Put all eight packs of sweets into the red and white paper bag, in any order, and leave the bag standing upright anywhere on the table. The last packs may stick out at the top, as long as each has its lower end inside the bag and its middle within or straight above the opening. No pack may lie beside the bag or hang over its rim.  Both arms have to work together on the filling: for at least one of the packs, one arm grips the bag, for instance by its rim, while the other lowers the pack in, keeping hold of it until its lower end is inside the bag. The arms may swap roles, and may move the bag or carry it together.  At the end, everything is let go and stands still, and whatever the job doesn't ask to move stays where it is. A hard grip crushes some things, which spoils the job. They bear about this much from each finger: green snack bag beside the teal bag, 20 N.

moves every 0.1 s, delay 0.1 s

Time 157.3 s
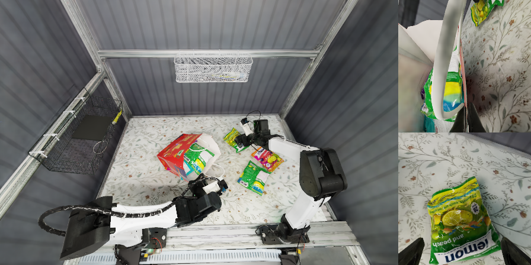C551 R562685386474573563591496541091 L502670320513536592539584461002

R479498502502493506500
R478494501502493506500
R477491500503493506500
R477492499502492505500
R477492498502492505500
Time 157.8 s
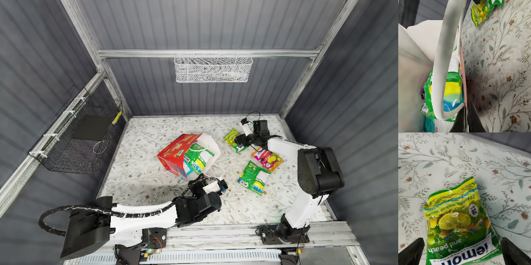C551 R562687387474572564592497540091 L502670320513536592539584461002

R477493497501492505500
R480493498501493505500
R482494498501494504500
R486494498501495503500
R491495500501497502500
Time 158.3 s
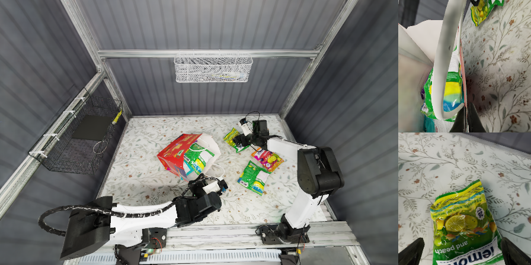C551 R559686387470571563590500544091 L502670320513536592539584461002

R497496501
R500496502
R500497502
R501497501
R501498501
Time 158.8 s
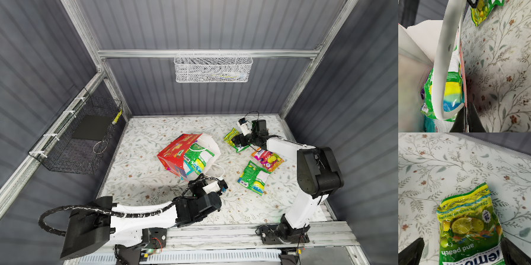C551 R558685387467571563589501546091 L502670320513536592539584461002

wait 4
R506505498500493499495
R511510496500486499495
R511521497500484500492
R510530498499485500492
R504535497498488500492
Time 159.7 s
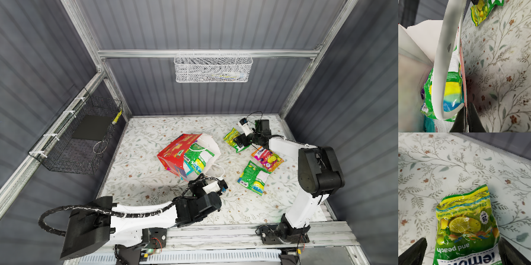C551 R560686387462569561585500553082 L502670320513536592539584461002

R499531497499490500492
R496524497500493500492
R498521497500496500492
R499521496499497500495
R500523494497498500500
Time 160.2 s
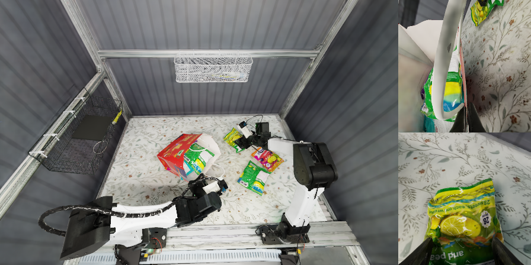C551 R560693389457569559580499559068 L502670320513536592539584461002

R500525492497498500500
R500526491496498500500
R500530490495498500500
R501530489494498499500
R502529487493499499500
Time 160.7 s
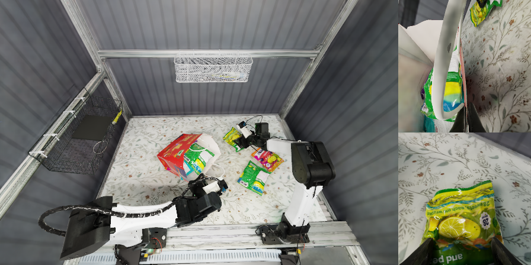C551 R560694391456566561580498560067 L502670320513536592539584461002

R503529485492499499500
R503528485492499499500
R502526485492499499500
R502525485493499499500
R502521487494499499500
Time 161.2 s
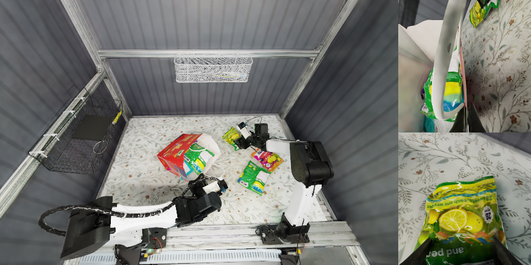C551 R560697390456567560580499560067 L502670320513536592539584461002

R502513492496499499500
R501503497
R501502498
R500502498
R500501498
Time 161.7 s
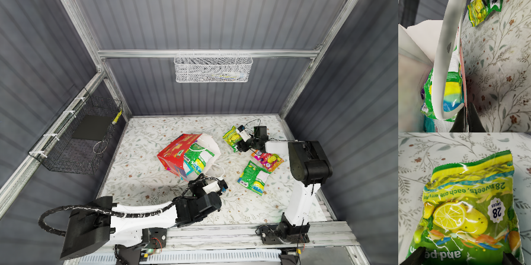C551 R560701388456569557579500561067 L502670320513536592539584461002

R500502498
R500501498
R500501498
R500501498
hold
R500501499499501500495
R500501499499501500495
R500500500500501500492
R501498502501501500492
R501497503502501500492
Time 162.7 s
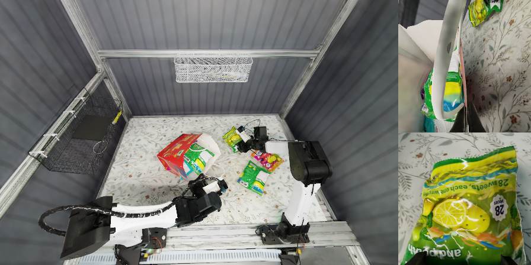C551 R560702386456571555579502562058 L502670320513536592539584461002

R501497503502501500492
R501497503502501500492
R501497503502501500492
R501497503502501500492
R501497503502501500495
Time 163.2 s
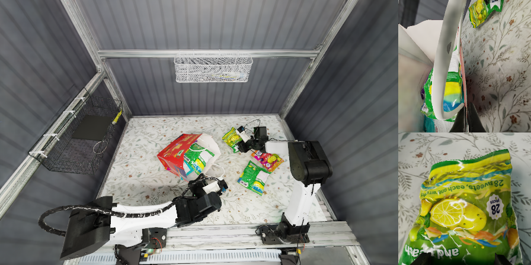C551 R560702386456571555579502562051 L502670320513537592539584461002

R501497503502500500495
R501497503501500500506
R500497503
R499498502
R500497502
R500497503
R500498503
R499498502
R500498502
R500498502
R500498502
R500498502
R500498502
R500498502
R499498502
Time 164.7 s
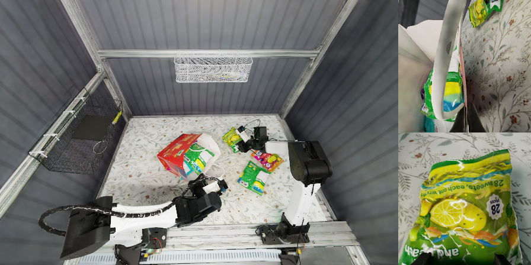C551 R560702386456571555579501561051 L502670320513537592539584461002

R499498501
R499498501
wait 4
R499491500
R499483500
R499469500
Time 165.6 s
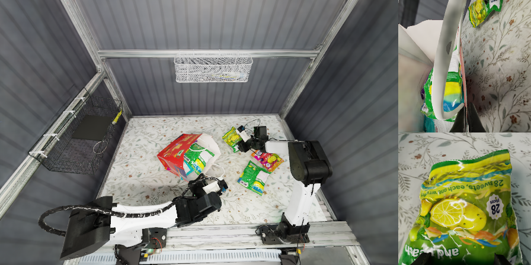C551 R560701387456571555579501561051 L502670320513537592539584461002

R499456500
R499436497501499498500
R499420495501498497500
R501419479500498495500
R502429460497498493500
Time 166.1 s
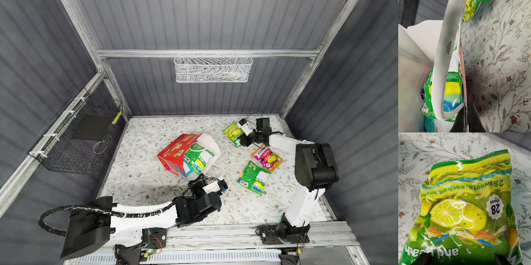C551 R560685388457572555579501561051 L502670320513537592539584461002

R503448440493498492500
R501459431492497491500
R501464429492497491500
R503467427492497491500
R504471425491497491500
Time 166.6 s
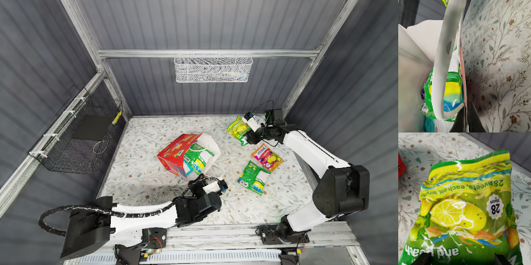C551 R560662373460575553577497563051 L502670320513537592539584461002

R505473425491498491500
R503473425491498490500
R501471426491498490500
R495472436492498491500
R491475445493500492500
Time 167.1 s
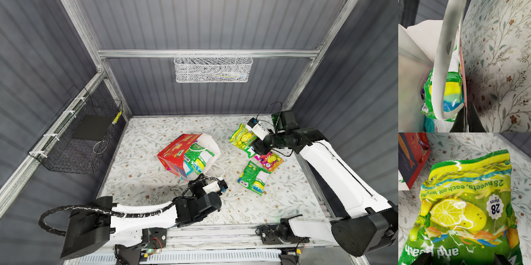C551 R559647346465582545573494568051 L502670320513537592539584461002

R489481451493501492500
R496491465494503494500
R492493471495504494500
R485491473496504494500
R473487472497503494500
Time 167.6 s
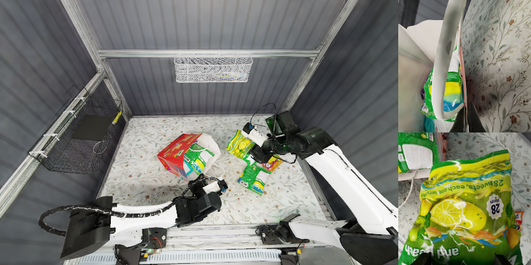C551 R552640332470587539570493571051 L502670320513537592539584461002

R482492481498504496500
R484499485497506495500
R481501486496506494500
R474497486497505493500
R479497488498504495500
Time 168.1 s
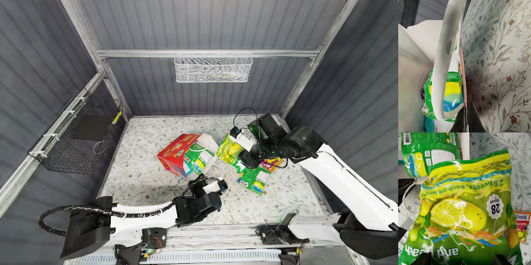C551 R538637324472589535567492574051 L502670320513537592539584461002

R488498491499506495500
R493498492499506495500
R491497492500505495500
R492498493500504496500
R496500494500504496500
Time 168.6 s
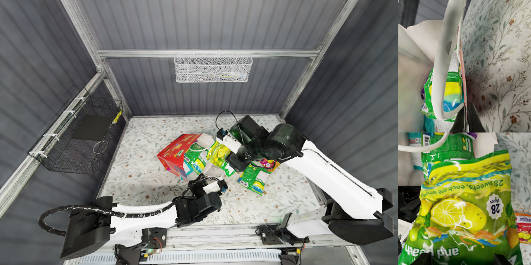C551 R528635321474591533567492574051 L502670320513537592539584461002

R499499495500504496500
R499499496501503496500
R499499496501502496500
R499499496501502496500
R499499496501502496500
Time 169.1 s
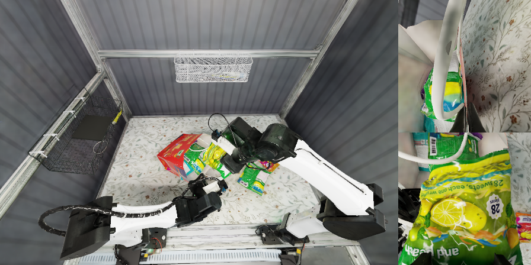C551 R525635319476592532567492573051 L502670320513537592539584461002

R501499497501503496500
R504500498501503496500
R507501499501503496500
R508501499501502497500
R507501499501502497500
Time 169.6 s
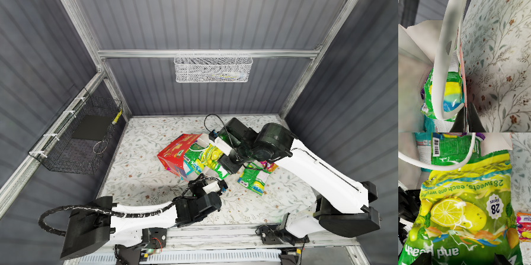C551 R523635318477592531568492573051 L502670320513537592539584461002

R507500500502502497500
R506500500501502497500
R505500499
R503500499
hold
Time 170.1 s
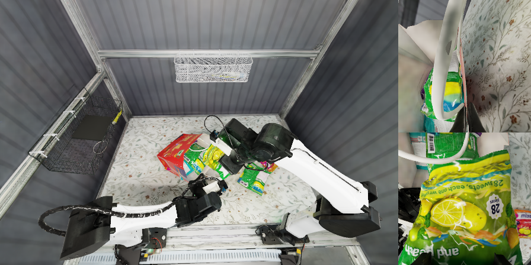C551 R524635318480592532569490572051 L502670320513537592539584461002

hold
hold
R489510497
R479521495498499499500
R480521496
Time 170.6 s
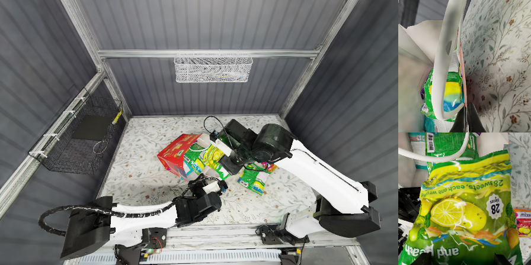C551 R524635318481593533569489572051 L502670320513537592539584461002

R474525504
R470528510498501499500
R472526510
R469526514
R467523519
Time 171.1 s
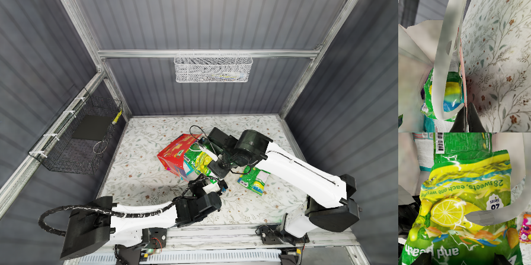C551 R515644318483594529567489573051 L502670320513537592539584461002

R469519519
R465518522501501503500
R465517523501501503500
R472512520502501503500
R475513519501500503500
